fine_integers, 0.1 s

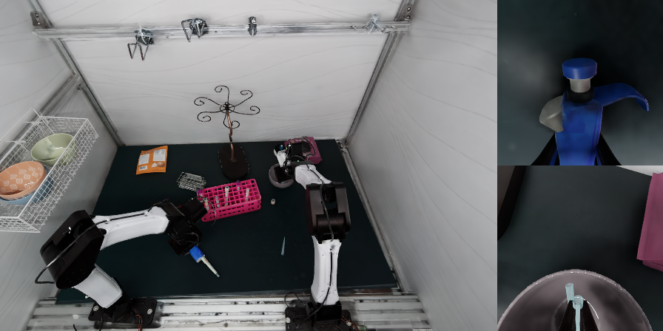R 545 -205 53, 56 25 -79, 42 -91 0, 7. L 207 128 16, 1 -5 -100, 72 -69 4, 32. Camera -112 -110 876, 64 5 -77, 6 -100 -1
54492,-20491,5258,-27834,-6145,-9553,694,20685,12845,1563,28429,12050,-219,3203

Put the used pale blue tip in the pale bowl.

54502,-20468,5555,-27807,-6148,-9620,0,20292,13482,1476,28793,12197,-200,0
